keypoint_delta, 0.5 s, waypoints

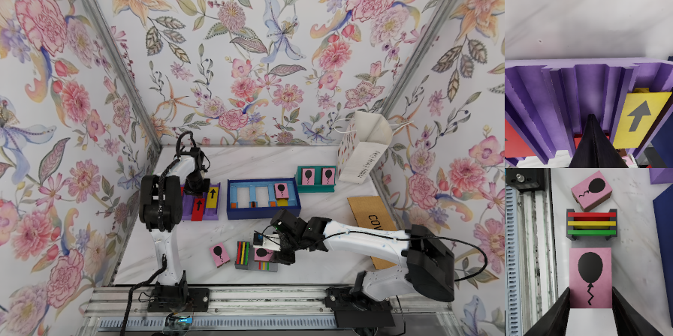R 70 793 268, -45 89 2, 6 1 100, 53. L -229 829 527, 1 100 -1, 100 -1 0, 0. Camera 881, 0 77 64, 100 0 0

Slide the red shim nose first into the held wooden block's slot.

R500500500501500513500500487 L499460495501499508501500508
